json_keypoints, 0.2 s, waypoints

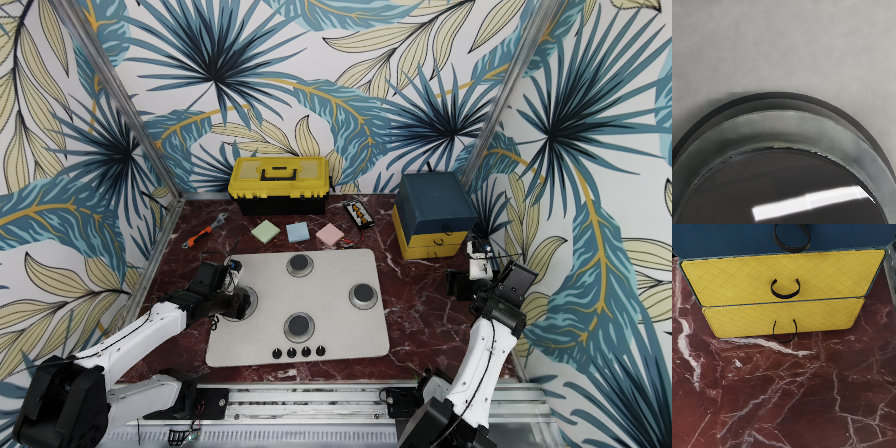R 265 -404 207, 80 1 -60, 2 -100 1, 75. L 255 223 59, 44 -13 -89, -28 -96 0, 79. Camera -113 -64 888, 62 -1 -78, -1 -100 1
{"right": {"points": [169.1, -405.1, 279.7, 263.9, -356.5, 206.7, 265.5, -451.8, 207.6]}, "left": {"points": [202.5, 237.9, 165.2, 241.5, 175.5, 58.3, 269.3, 270.1, 58.7]}}

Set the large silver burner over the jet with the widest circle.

{"right": {"points": [169.2, -405.3, 279.9, 263.6, -355.6, 206.8, 265.6, -452.0, 207.4]}, "left": {"points": [203.6, 238.0, 163.9, 242.6, 179.6, 56.2, 268.5, 268.1, 57.0]}}
